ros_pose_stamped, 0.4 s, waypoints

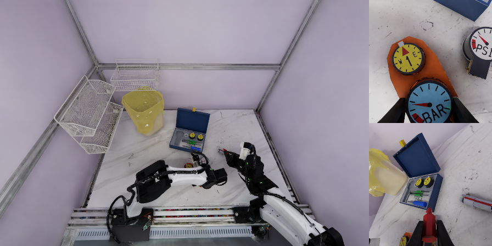R 274 -190 152, 84 40 -36, 9 -76 -64, 14. L 193 -25 52, 50 14 -85, 24 -97 -1, 51. Camera -128 64 901, 64 -2 -77, -2 -100 2
right_pose: {position: {x: 0.2738, y: -0.1904, z: 0.1517}, orientation: {x: -0.813, y: 0.127, z: -0.468, w: 0.322}}
right_gripper: {position: 0.0144}
left_pose: {position: {x: 0.1932, y: -0.0249, z: 0.0515}, orientation: {x: -0.956, y: -0.116, z: -0.267, w: 0.040}}
left_gripper: {position: 0.0512}

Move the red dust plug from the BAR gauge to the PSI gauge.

right_pose: {position: {x: 0.2738, y: -0.1904, z: 0.1517}, orientation: {x: -0.814, y: 0.127, z: -0.467, w: 0.322}}
right_gripper: {position: 0.0000}
left_pose: {position: {x: 0.1932, y: -0.0240, z: 0.0484}, orientation: {x: -0.956, y: -0.115, z: -0.269, w: 0.040}}
left_gripper: {position: 0.0100}
